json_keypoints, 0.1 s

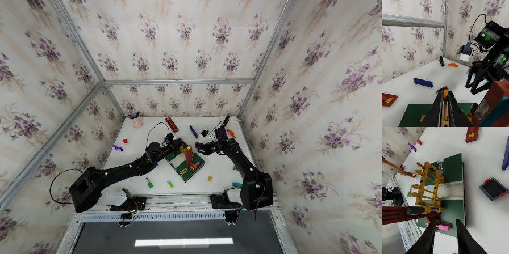R 278 -145 167, 24 70 -68, 61 -65 -45, 30. L 295 -19 245, 62 -78 -8, -78 -62 4, 8. Camera -128 -71 883, 65 -1 -76, -2 -100 0
{"right": {"points": [250.0, -228.5, 248.5, 263.2, -128.6, 178.8, 293.7, -160.8, 156.1]}, "left": {"points": [220.7, 74.5, 255.0, 284.3, -27.7, 245.5, 305.9, -10.5, 244.4]}}

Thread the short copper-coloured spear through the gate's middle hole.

{"right": {"points": [250.1, -228.6, 248.6, 263.2, -128.5, 179.1, 294.0, -161.1, 156.2]}, "left": {"points": [221.1, 74.7, 250.2, 285.1, -27.3, 248.9, 301.1, -15.3, 248.8]}}
